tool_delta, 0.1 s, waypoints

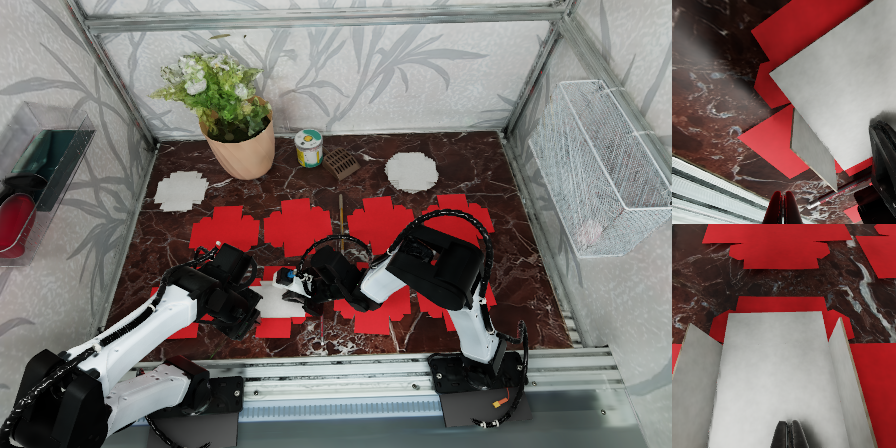R -133 887 357, -84 54 5, 6 0 100, 1. L -192 839 280, 29 96 5, 51 -20 84, 0. Camera 903, -1 84 54, 100 2 0

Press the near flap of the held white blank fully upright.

R474495502500492504499 L499504504500501498500
